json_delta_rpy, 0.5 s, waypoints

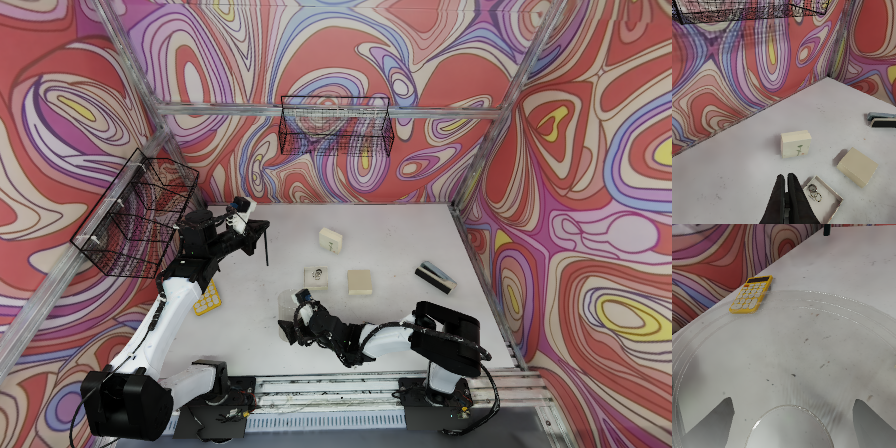R 182 109 105, 53 75 -39, 72 -64 -27, 84. L 355 182 319, 73 -63 -26, -65 -76 2, 5. Camera -142 -6 911, 65 -1 -76, 0 -100 2

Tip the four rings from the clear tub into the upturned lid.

{"right": {"position": {"x": -3.8, "y": 3.3, "z": -23.7}, "rotation": {"roll": -0.8, "pitch": -20.6, "yaw": -0.1}, "grip": 0.84}, "left": {"position": {"x": 0.1, "y": 0.0, "z": 0.2}, "rotation": {"roll": 0.0, "pitch": -0.1, "yaw": 0.0}, "grip": 0.02}}
